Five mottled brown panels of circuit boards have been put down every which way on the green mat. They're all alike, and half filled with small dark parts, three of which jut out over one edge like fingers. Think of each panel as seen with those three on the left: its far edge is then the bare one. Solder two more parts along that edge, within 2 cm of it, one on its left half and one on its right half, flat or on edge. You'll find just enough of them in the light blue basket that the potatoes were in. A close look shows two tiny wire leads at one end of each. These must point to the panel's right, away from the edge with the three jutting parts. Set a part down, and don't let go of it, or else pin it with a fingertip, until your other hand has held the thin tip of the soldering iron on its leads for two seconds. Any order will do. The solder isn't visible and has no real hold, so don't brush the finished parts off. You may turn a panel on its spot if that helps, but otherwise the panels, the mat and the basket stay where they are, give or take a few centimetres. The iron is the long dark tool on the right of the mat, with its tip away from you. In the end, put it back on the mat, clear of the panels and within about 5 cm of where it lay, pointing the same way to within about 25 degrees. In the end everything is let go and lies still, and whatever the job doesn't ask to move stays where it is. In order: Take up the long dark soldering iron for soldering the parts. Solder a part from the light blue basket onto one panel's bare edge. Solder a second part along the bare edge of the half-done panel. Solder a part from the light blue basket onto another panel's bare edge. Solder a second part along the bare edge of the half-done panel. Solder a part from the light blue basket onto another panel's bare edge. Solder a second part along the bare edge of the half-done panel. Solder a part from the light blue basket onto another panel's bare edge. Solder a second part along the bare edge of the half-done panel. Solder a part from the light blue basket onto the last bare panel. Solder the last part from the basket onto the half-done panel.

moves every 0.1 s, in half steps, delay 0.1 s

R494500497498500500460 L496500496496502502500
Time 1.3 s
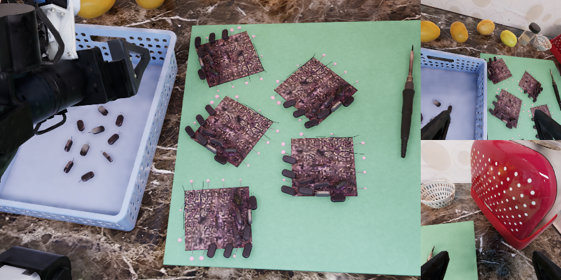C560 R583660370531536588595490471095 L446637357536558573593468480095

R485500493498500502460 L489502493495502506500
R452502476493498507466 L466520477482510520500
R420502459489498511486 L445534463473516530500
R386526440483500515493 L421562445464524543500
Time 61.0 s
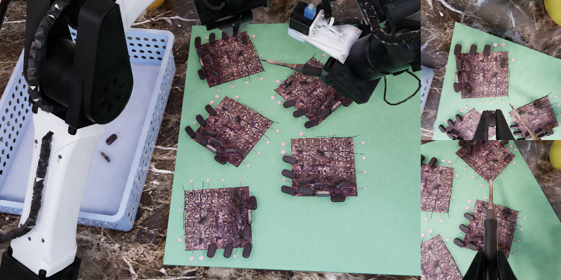C560 R521667365462583541554484583015 L487666390497599515597499523009

R507516507514484495490 L525584512503490506500
R506518501508490497490 L505550512506492501500
R508524495 L503526514508492501500
R509524491 L503512514508494499500
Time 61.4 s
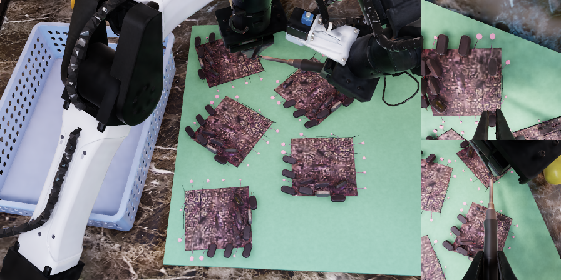C560 R521667368460580546546474585015 L491679389494599513597503525009

R511524489494498497490 L503506512506496501500
R511522487494500497490 L501506508504496502500
R513522485494500497490 L498506504
R513520487494500499490 L498506504
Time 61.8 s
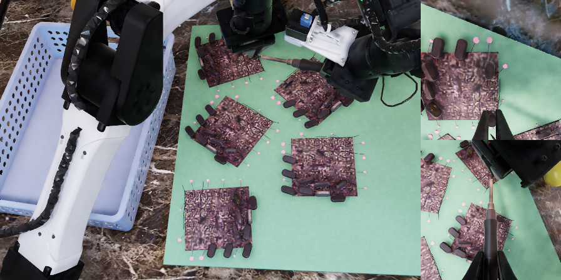C560 R521668368460579546546473585015 L492679390495599514597502526009

R513520487494500499490 L498506504
R511516487494500499490 L498506502
R507510489 L498506500
R501506494 L500502500
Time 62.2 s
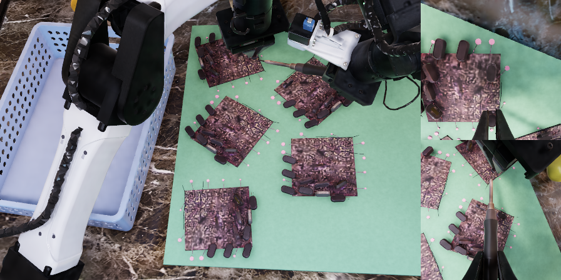C560 R522670367461580545546474585015 L491680391493599515596502527009

R501504494
R500502496
R500502496
R500502496
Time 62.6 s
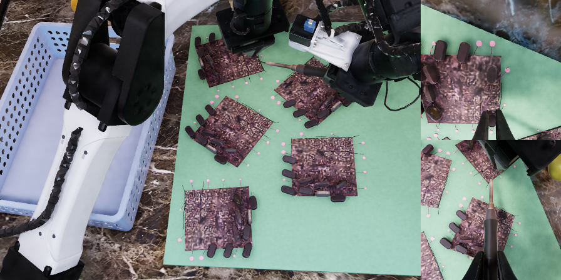C560 R522670367461580545546475585015 L491680391493599515596502528009

R500502496
R500502496
hold
hold
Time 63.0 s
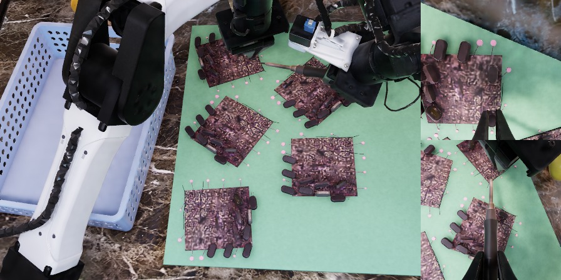C560 R522670367461580544546475586015 L491680391493599515596503528009

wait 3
L500500504
L501502506
R500500502 L501508510
R500502502 L501516512
R498504504 L503520512
R498506504 L503520512
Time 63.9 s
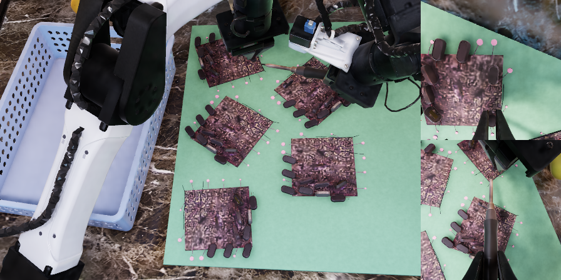C560 R522670366461581544545475586015 L491682391492599514596503528009

R499508506 L501514510
R497506506 L499512508
R497504506 L496514504
R497500508 L496514502
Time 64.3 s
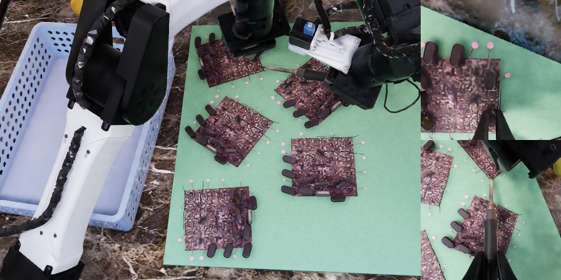C560 R522672366461581543545476586015 L492683392493599515596502528009

R497498508 L496510502
R497498508 L496510502
R497498508 L496510502
R497498508 L496510502
R497496508 L496510502
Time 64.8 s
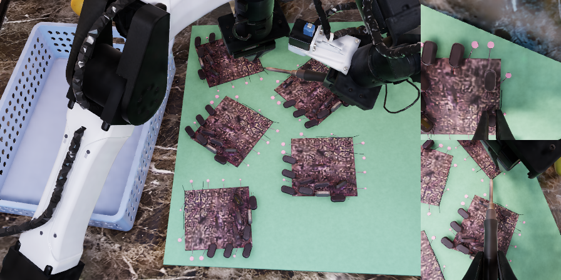C560 R522672366461582543545476586015 L492683392493599515596502528009

R499496506 L496508502
R498496504 L496508502
R498496502 L496508502
L496508502
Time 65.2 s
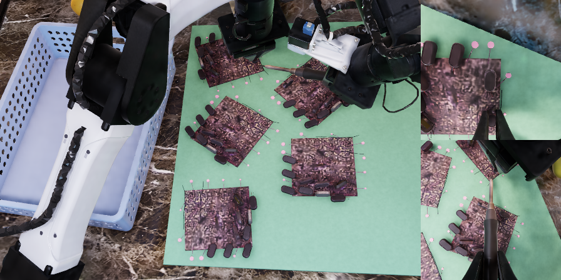C560 R522672367461581544545476586015 L492684392493599515596502528009

L496508502
L496508502
L496508502
L496508502
R500500502 L496504502
R498502504 L496502500
R497508508 L496502500
R495512512 L496502500
R495510512 L496502500
R495502512 L496502500
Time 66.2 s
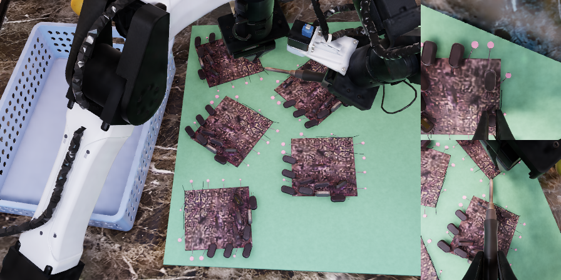C560 R522674367461581543545476586015 L492684392493599515596502528009

R495496510 L496502502
R497496508 L496502502
R497496508 L496502502
R497496508 L496502500
R497496506 L496500500
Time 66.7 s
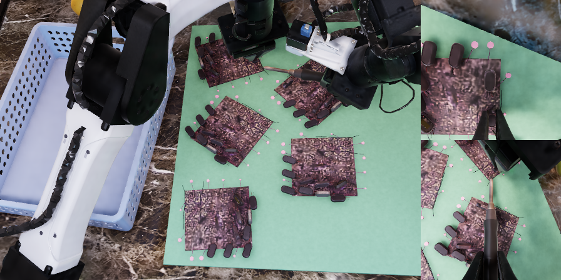C560 R521674368461581544545476586015 L492684392493599515596502527009

R498496502 L496502500
L496502500
L496502500
L496502500
hold
L496502500
L496500500
L496502500
hold
hold
hold
L496502500
hold
L496502500
hold
hold
hold
L496502500
L496502500
L496502500
L496502500
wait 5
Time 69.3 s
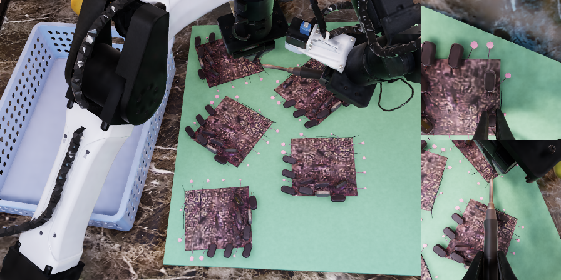C560 R521674369461581544545476586015 L492684392494599515596502527009

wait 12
L496500500
R504490500 L500492502502500500509
R508480497504500502490 L504482502502500500509
R517466490 L506470503504500498512
R529456485506500501490 L510460503506500497506
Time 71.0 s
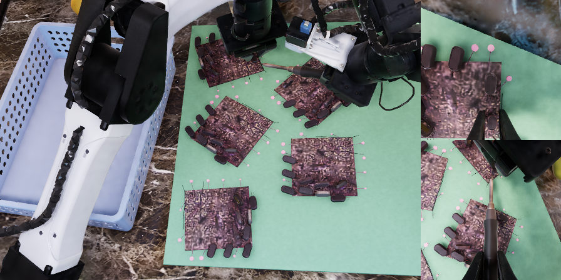C560 R521672369461580545546475585015 L491684392494599516596502528018

R536466475 L514444505510500495506
R537482469 L514428505511500493500
R530496475 L515410507515502491500
R523504482 L517394507517502488500
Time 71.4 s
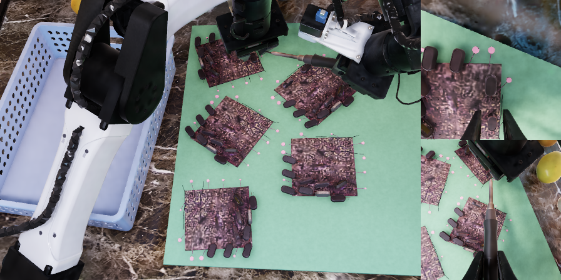C560 R526664367460578548546472584015 L491683393494599516596501528025

R513514483 L497372494517512490500
R506522481492498499490 L478362482515520493500
R504522482492498499490 L438348455514538497500
R505522484494498501490 L413338441514550499500
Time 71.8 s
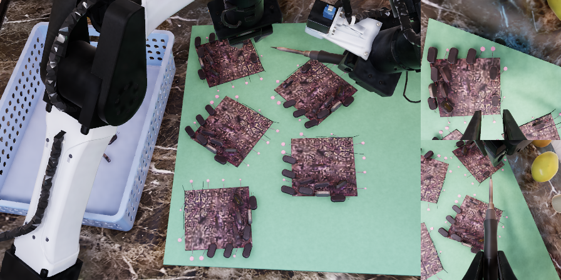C560 R527663367460578549546471584015 L488672391497598521597498523025

R505520486494498501490 L395362427516562499500
R503516488 L395388425516568497500
R500504496 L397430423516572497500
L403454428516576497500
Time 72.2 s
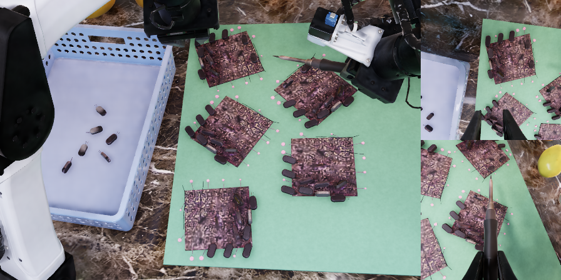C560 R528665365460579546546473585015 L466656378500597523600500499025

L406478430518578494500
L410488434521580492500
L412522437523580492500
L419552443525582490500
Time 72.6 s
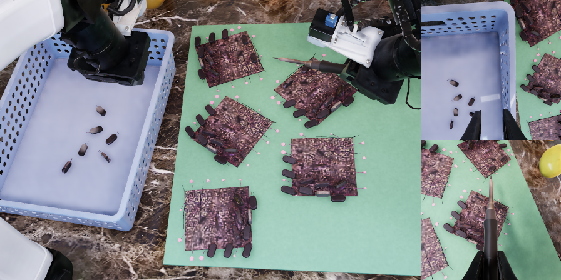C560 R528665364460579546545474585015 L444658363506597522595501470025

L443574463525574490500
L467578485527566490500
L499556516529552489500
L517538535529538491500
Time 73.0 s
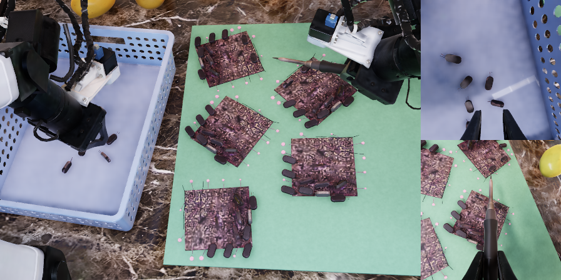C560 R528665364460579546545474585015 L429676350514597519584498446025

L524514546527524492500
L524498544523516492500
L521482538519510492500
L519480532515508493500
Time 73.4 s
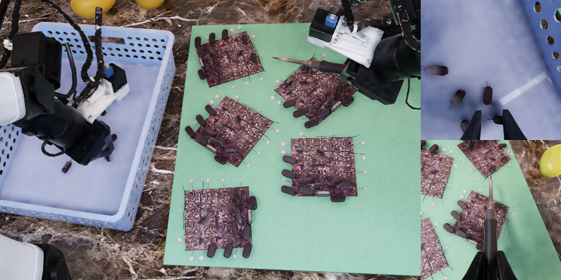C560 R528665365459579546545474585015 L429682351517596523577501437025

L518480523509506493500
L520482518507506491500
L519482516507504491500
L520480518507504491500
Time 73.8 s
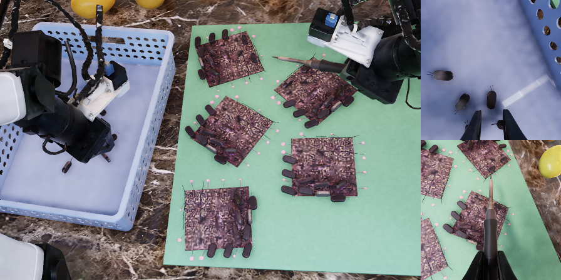C560 R528665365459579546545474585015 L429682353517595525577503436025

L517480517507504493500
L512482517508502495500
L507484515508502497500
L505486512506502497500
